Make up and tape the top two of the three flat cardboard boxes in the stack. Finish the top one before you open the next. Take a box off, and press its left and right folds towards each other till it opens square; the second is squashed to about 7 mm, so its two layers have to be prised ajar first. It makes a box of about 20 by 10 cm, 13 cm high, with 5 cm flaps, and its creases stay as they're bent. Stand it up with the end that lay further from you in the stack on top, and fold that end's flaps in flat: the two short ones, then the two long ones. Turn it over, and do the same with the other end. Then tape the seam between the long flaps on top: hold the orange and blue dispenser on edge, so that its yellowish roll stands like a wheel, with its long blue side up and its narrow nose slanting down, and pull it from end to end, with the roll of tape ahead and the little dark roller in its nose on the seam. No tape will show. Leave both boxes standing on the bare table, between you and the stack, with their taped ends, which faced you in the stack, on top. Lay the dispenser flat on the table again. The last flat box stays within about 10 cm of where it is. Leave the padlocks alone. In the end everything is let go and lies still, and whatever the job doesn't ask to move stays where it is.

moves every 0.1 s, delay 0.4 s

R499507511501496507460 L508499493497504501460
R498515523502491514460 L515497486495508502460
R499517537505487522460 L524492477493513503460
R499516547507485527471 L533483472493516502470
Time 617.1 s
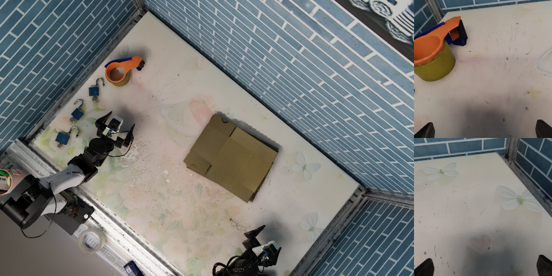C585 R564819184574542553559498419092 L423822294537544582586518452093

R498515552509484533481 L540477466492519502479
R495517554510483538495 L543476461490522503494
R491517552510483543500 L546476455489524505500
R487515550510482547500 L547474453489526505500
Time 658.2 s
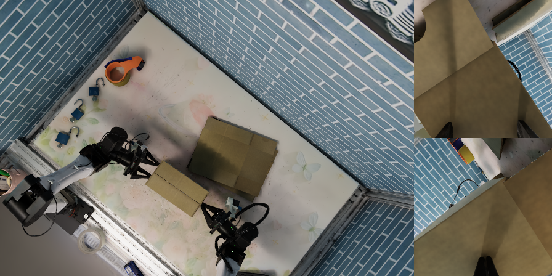C585 R500811214428514568468580449000 L457811244584535459554450568059

R491472505510495491500 L512469494508508487500
R490465503515493486500 L512459496514510481500
R490462503519492483500 L513450498519511475500
R489469502525491477500 L510461496524514470500
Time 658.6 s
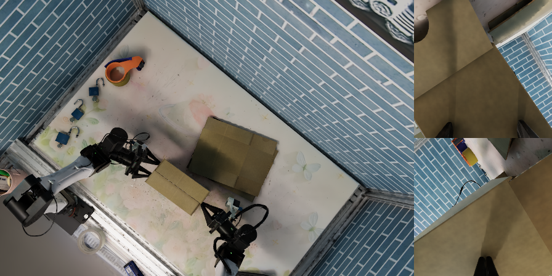C585 R500808215430515570468581451000 L458811245585536462552449568059

R489477501530490472500 L506474491528517467500
R489485501532489469500 L502481488531520465500
R489487502532489468500 L500485485532521464500
R490485502534489468500 L500483485534522464500
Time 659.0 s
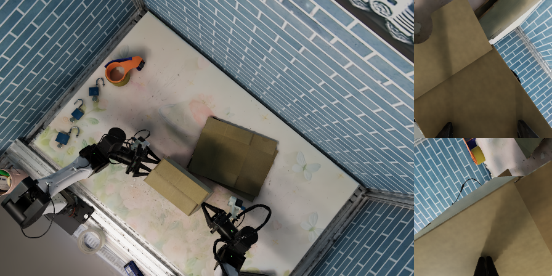C585 R501800216432515571479590462000 L460806247588532465547437561059

R491483503535489467500 L498481484535522463500
R491483503537489466500 L497483482538522463500
R490484502538488464500 L495488481541521464500
R489489499539488463500 L496490481545520464500
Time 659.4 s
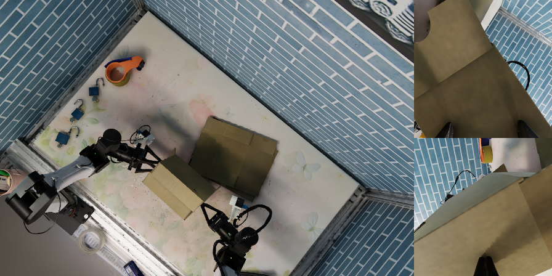C585 R500797216431515571507599486000 L462804249592519465533413538059

R487492497540488462500 L497492482547519465500
R486493497541488462500 L497498483548518466500
R485495495541488462500 L497502483548517467500
R485496495541487462500 L497508483546515470500
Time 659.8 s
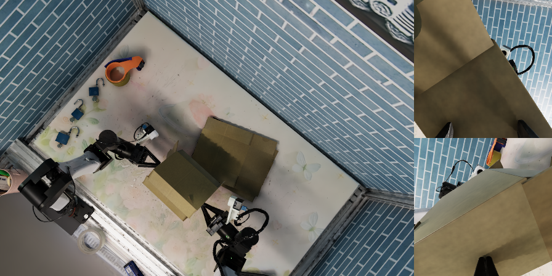C585 R500797216431515571537591516000 L462802250591505458508400505059

R484495495541487462500 L497512485543513472500
R484495495540486464500 L498508487542511472500
R483497494537487466500 L499504489540510472500
R484503495533487470500 L500504490537508473500
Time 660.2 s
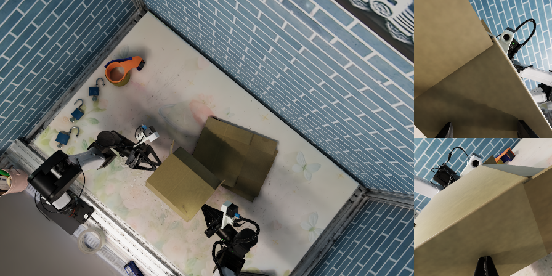C585 R500798215433516572563563545000 L461801248585500448479409465059

R485509496529488473500 L500502491536507474500
R485510496530488472500 L501502492538505474500
R485512496531488471500 L502503494541504474500
R484513495534487468500 L503505494545504471500
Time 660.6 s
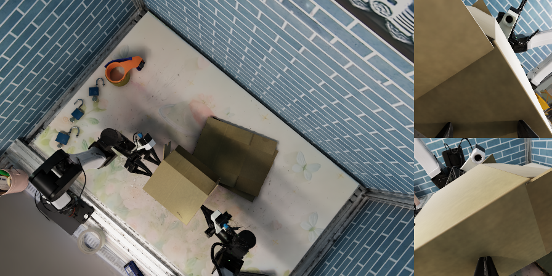C585 R499799214433516572574520564000 L460804246581502442456436437059

R484514496536487465500 L503508493548504470500
R484514496537487464500 L501518489547504470500
R485514496538487464500 L500525486546504471500
R485521495536487465500 L498530483544503472500
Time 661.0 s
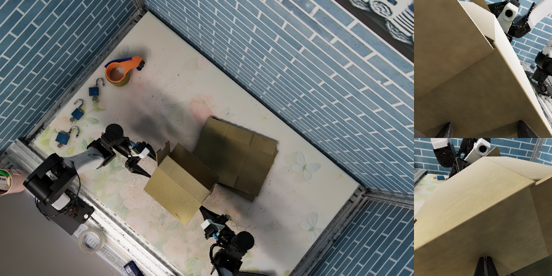C585 R498802213433515573570479569000 L459805245581505442445473421059

R484527494535487467500 L496535481542503474500
R485524495523490479500 L497530482527505483500
R487518496512492490500 L499521485513506491500
R488510495506492498500 L497515485504507495500
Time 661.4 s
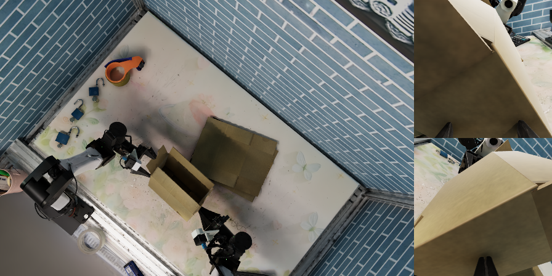C585 R497807212433515572549436559000 L459809245583509445444524420059

R488509493503491502500 L494515484499509497500
R496505489500492504500 L488507490497508499500
R504499486498493506500 L484497499495507501500
R513498489488499509500 L486495507494501508500
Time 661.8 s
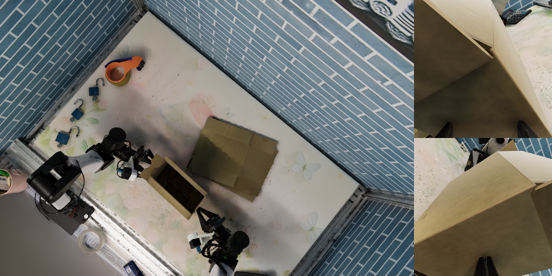C585 R496815210432516572531418547000 L457818243585512448450550430059

R520496493480506511500 L488493515495495512500
R518493491476508513500 L486494512494493515500
R514494488474508514500 L485498509493492517500
R509500486475507514500 L485500504494494515500
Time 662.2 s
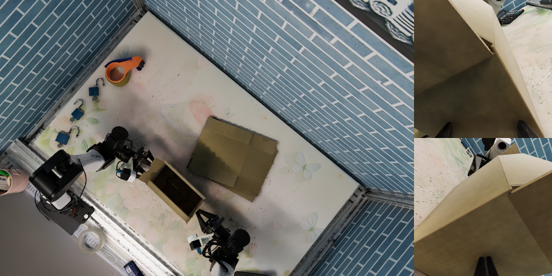C585 R496817208429515569530418549000 L456820242582513445447551432059

R506503486478506514500 L485501501494495513500
R502506488483504511500 L488501501496497509500
R501504491488503508500 L492499502497498506500
R501500495493502505500 L496498503498498503500
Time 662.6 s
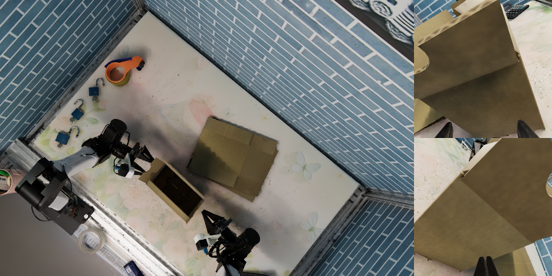C585 R502814207432521571539429559000 L453815246584520449446545429059

R503498497495502504500 L497498504
R503496498497501503500 L497498504
R503496498497501503500 L497499503
R503496499498501503500 L497499503
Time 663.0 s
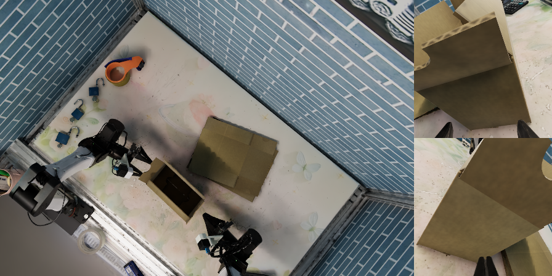C585 R502816204433526569546441566000 L450815246583526451444539427059

R501497499 L497499503
L498500503
hold
hold
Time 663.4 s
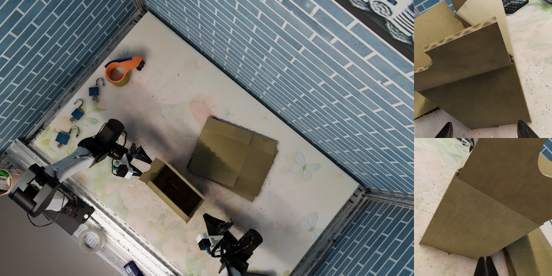C585 R502815204433527569547444567000 L450815246583526451445539427059

hold
hold
hold
R498500500493501503524 L501499503498499506460
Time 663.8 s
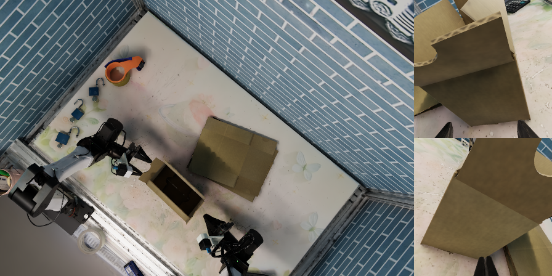C585 R503815204433527569548445568000 L449815247584526452445538425059

R497502500486503506524 L500500506495498512460
R498500501479506507516 L501493513495497519471
R499502500474508507500 L501489516496497523492
R498501499472509507500 L497484514496497525500
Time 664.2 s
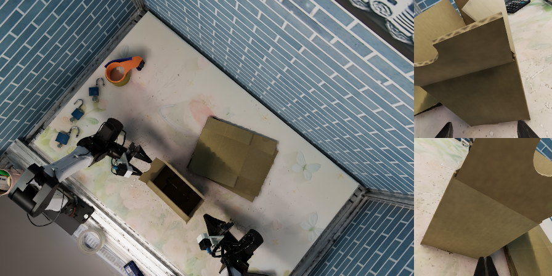C585 R503815204433527569549445568003 L449815247584527452445537425050

R496501498471509506500 L492484510496498527500
R495502495471509506500 L485489503493499530500
R495501493471509505500 L481491500492500531500
R496500490471510504500 L475489493491501532500
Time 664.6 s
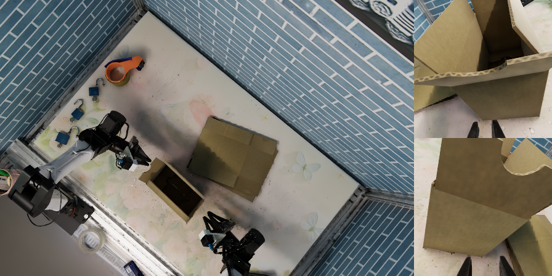C585 R504812205436534569556459572023 L453808253581536454443530423013

R495499489471510504500 L470484488491502532500
R494496487472510503500 L470475485494502529500
R494495487474510502500 L472469484496502528500
R493492490481507501500 L499476476501498521500
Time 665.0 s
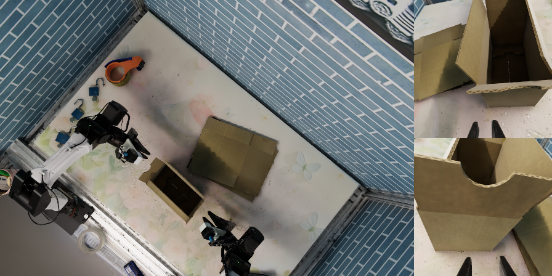C585 R504809205439546565564480574023 L452798258573552456440517422013

R493490495488504500500 L525484469506495514500
R494489498493502499500 L545503458505496514500
R494489501495500499500 L554511459505496513500
R495489501497500498500 L552513468505496511500
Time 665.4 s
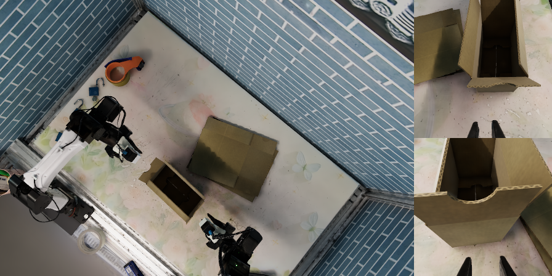C585 R503804203443557559571498571023 L447785259561567457438506421013

R495490502498499497500 L548513475506496509500
R497494501499499497500 L540514484506496506500
R498496501499499497500 L533512488506497503500
R499499501499499497500 L522519493506498500500
